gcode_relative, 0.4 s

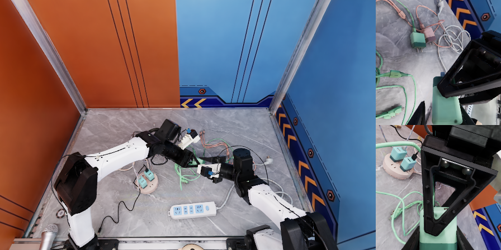R 280 -116 160, 47 82 -33, 74 -17 65, 39. L 281 -90 161, -9 -77 -64, -65 -44 62, 37. Camera -124 -61 875, 65 0 -76, 0 -100 0

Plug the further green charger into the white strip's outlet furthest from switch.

T1 G91 G1 X-0.2 Y0.6 Z0.0 A0.0 B0.0 C0.0 S27.8
T2 G91 G1 X-2.8 Y-1.5 Z-3.8 A-0.6 B-0.7 C0.6 S38.1
